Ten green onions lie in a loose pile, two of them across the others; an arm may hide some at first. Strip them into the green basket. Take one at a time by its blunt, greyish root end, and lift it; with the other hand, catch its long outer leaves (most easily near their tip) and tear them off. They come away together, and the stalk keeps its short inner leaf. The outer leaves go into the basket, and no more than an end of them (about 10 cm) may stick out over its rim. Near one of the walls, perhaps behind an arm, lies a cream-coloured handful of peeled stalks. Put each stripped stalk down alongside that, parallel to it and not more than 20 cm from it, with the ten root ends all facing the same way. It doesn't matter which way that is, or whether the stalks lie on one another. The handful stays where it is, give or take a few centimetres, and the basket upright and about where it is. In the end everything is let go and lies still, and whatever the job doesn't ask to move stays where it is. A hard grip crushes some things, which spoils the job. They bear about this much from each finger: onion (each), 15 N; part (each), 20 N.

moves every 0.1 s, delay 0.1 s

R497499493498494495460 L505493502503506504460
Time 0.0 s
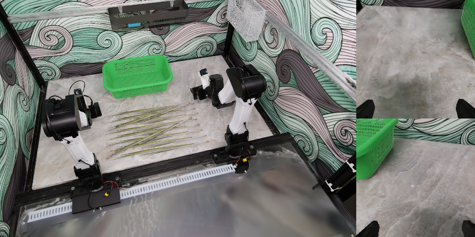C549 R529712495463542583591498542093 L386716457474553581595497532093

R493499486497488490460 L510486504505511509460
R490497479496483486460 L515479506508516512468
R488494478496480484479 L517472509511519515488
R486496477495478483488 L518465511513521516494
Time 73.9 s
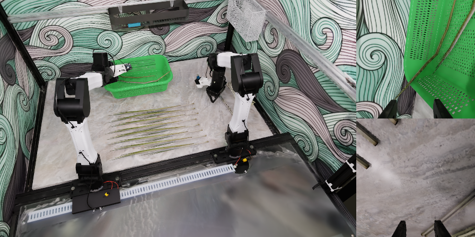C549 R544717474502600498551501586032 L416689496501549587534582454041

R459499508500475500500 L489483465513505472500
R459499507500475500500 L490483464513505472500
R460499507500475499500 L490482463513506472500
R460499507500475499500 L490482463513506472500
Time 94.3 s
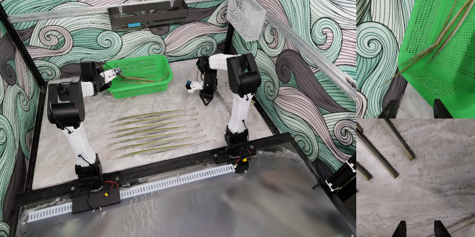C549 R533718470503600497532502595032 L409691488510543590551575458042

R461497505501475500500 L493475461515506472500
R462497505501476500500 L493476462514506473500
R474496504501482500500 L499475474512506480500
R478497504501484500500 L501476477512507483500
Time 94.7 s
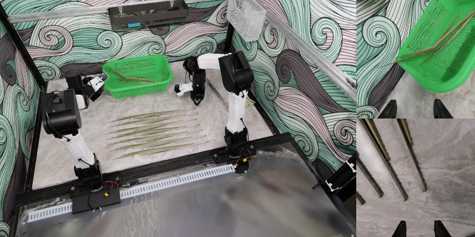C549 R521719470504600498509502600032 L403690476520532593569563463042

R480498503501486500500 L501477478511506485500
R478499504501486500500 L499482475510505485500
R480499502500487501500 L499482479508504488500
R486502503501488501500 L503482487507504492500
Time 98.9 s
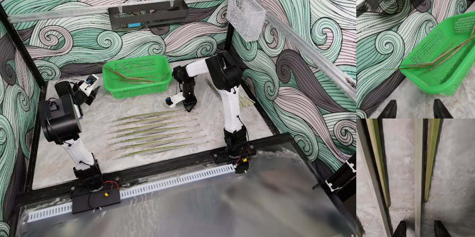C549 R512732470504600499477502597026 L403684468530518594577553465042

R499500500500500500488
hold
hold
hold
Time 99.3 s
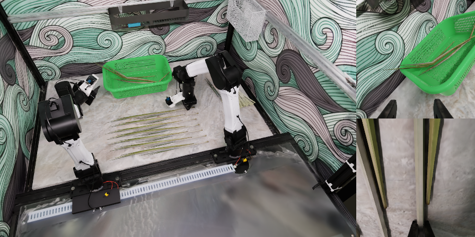C549 R512732471504600500477501597006 L403684468530518594577553465042

R500484499500504503500
R499470499500508506500
R499455499500512508500
R498457502502511508500
R497450504503512510500
R498449502502514510500
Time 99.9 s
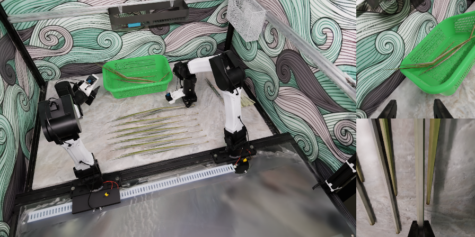C549 R512725470500600499483501599006 L403684468530518594577553465042

R499444501501515511500
R498454502502512510500
R498453498502513510500
R498452493501514510500
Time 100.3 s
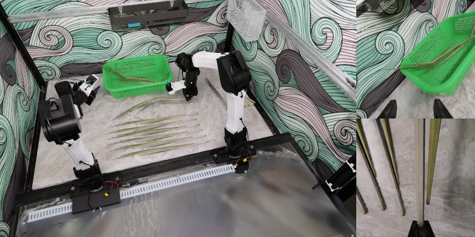C549 R511712470492600501495499600006 L403684469530518594577553466042

R497444492501516511500
R496453496502512510500
R496453493502513511500 L513499502
R497454489501514511500 L526497504
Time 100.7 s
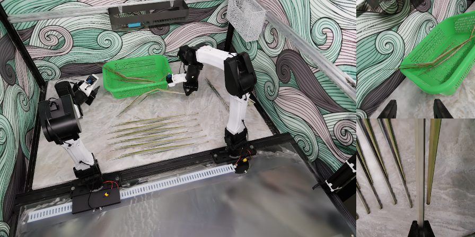C549 R510701468485599503506498600006 L403684469529518594578553466042

R496447486501516512500 L537496505
R496453492503512510500 L527496504
R495452489503513511500 L523497504
R494454485502513511500 L525497506499497498500
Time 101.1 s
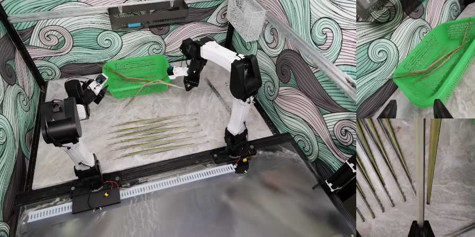C549 R510690465479598505518498598006 L413683469531517594576555465042

R493448481502515512500 L534497506
R494455487503512511500 L526497505
R495454487503513512500 L522497505499497498500
R496455486502514511500 L524497506499497498500
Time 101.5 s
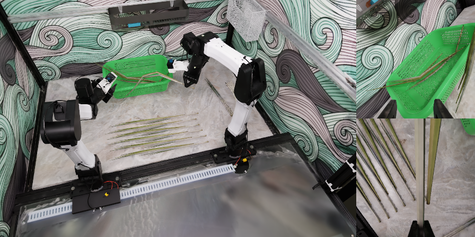C549 R509680460474596508529500596006 L423682470531518593576555464042

R494453484502514512500 L530496506500497498500
R495456486503512511500 L525494505
R498467491502509509500 L519493506501497498500
R500478496502506507500 L515492507501497498500
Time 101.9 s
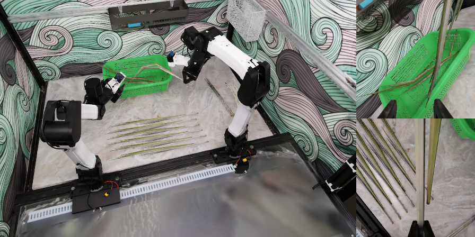C549 R508671456469594512538501592006 L433683471532519593575554463042

R499485499502504505500 L515491508501497498500
R499485501503503505500 L516490508
R498485501503502505500 L513491508
R498485502504502505500 L511493508
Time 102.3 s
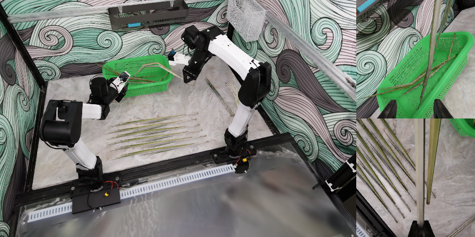C549 R508670456469594511540502591006 L437682471530519594576555465042

R498486502504501505500 L511495508
R499489501503501504500 L511495508
R499493502502500503500 L511496508
R498497503 L510497507
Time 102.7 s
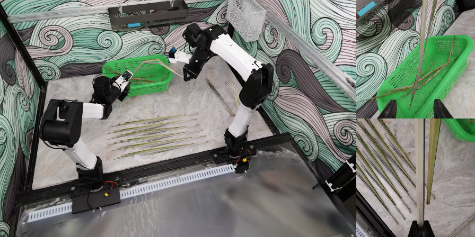C549 R508667455466593514541502591006 L440681471529518594576555466042

R498500503 L507498507
R499500502 L505499507
R499501502 L504499507
L505498506
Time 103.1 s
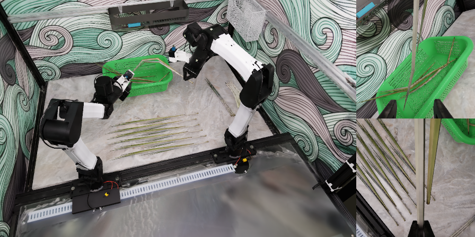C549 R507666455465593514541502591006 L440681472529518594576555466042

L505497506
L504497505
L502499503
hold
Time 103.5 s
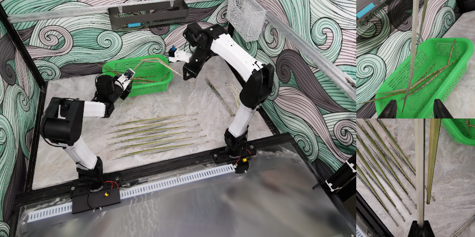C549 R507666456465592514541501591006 L441680473529518594577554466042

hold
hold
hold
L505498514
L509497529
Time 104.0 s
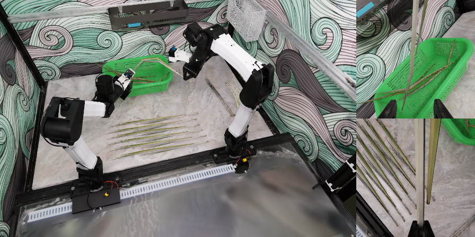C549 R507666456465592514541501591006 L442680474529518594577554466042

L509497531
L509498532
L511499532
L511499529
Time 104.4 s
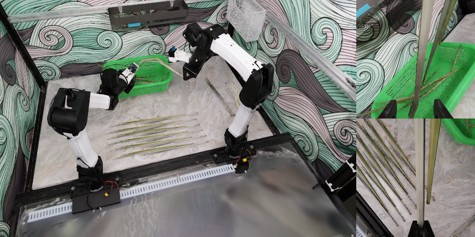C549 R507667456465593514541501591006 L446679486530517594577554466042

L506502516
L500504504
L498504500499500501464
L499503500499500501464
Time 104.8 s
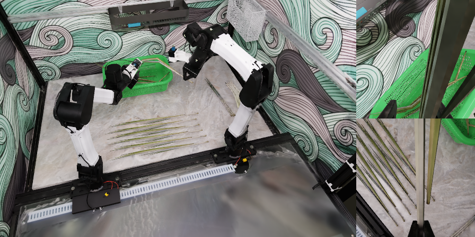C549 R507667456465593514541501591006 L448679490530517594577554466024

L499503499499500501482
L499504500
L499503499
L499503500
